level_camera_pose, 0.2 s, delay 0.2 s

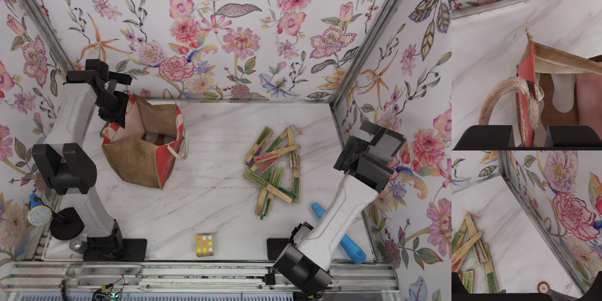R 382 676 372, 35 70 62, 87 0 -49, 53. L -351 740 571, 15 93 33, 96 -6 -28, 6. Camera 932, 2 84 54, 100 -2 0
R595669343535570562587500451053 L412685393515593533596494472006

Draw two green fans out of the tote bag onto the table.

L412685391515594530596494472044
